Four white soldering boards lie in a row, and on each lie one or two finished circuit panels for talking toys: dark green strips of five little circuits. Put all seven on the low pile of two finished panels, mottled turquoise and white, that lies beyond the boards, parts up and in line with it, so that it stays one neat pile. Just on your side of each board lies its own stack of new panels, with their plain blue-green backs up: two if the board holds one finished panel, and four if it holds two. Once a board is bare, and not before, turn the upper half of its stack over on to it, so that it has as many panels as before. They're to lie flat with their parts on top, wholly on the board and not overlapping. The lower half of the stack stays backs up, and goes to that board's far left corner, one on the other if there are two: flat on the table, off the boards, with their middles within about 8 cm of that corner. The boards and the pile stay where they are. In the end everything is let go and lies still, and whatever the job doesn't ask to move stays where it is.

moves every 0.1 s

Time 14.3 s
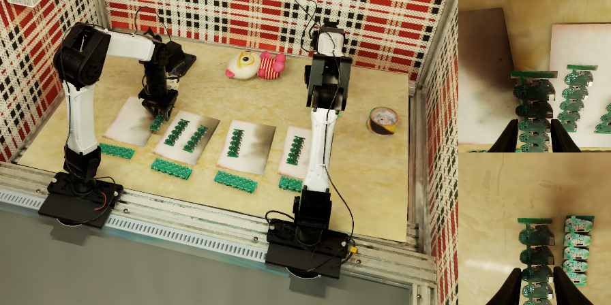C547 R570754550503597524600499492033 L448756523500600501592500462033

R534496499 L525498484
R533502499 L521505482497500502490
R522509498498498501490 L512508485496499503490
R513515499497497502490 L508513489496498503490
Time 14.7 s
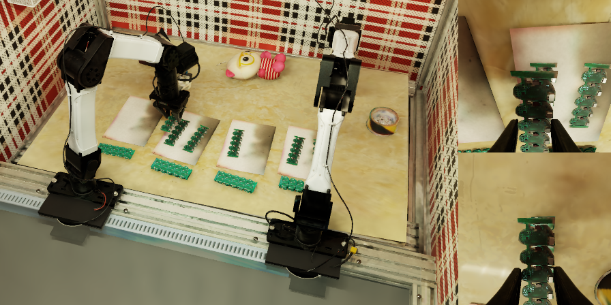C547 R582749549505596527599497490033 L457754519502600503591499459033

R509520500497496502490 L506516491496498503490
R508524500496497502490 L505518491496499503490
R506523500496498502490 L505516493496499503490
R506523500497499502490 L502517495497499503490
